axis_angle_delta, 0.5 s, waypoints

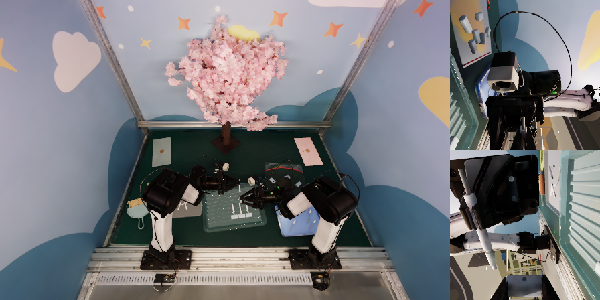R 216 -16 115, -7 100 -6, -11 -7 -99, 31. L 285 6 135, -1 -100 -1, 2 -1 100, 4. Camera -128 66 883, 63 0 -77, 0 -100 0

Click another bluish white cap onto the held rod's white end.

right position: -0.1 0.2 2.1; rotation: 0.54 -0.78 0.32 6.3; gripper: 2.5
left position: 0.0 0.0 0.0; gripper: 0.1
